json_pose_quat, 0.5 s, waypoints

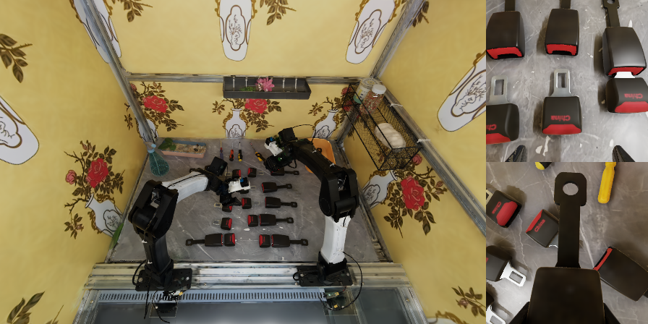R 459 -140 127, 31 34 -89, 51 -85 -15, 50. L 311 21 86, -2 -67 -74, -100 0 2, 67. Camera -137 26 899, 63 -3 -78, -3 -100 1
{"right": {"position": [0.459, -0.140, 0.127], "rotation": [0.131, -0.940, -0.245, -0.200], "gripper": 0.050}, "left": {"position": [0.311, 0.021, 0.086], "rotation": [0.263, 0.663, -0.656, 0.247], "gripper": 0.067}}

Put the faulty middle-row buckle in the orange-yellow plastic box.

{"right": {"position": [0.489, -0.206, 0.159], "rotation": [0.109, -0.954, -0.154, -0.235], "gripper": 0.030}, "left": {"position": [0.319, -0.005, 0.088], "rotation": [0.252, 0.665, -0.655, 0.255], "gripper": 0.068}}
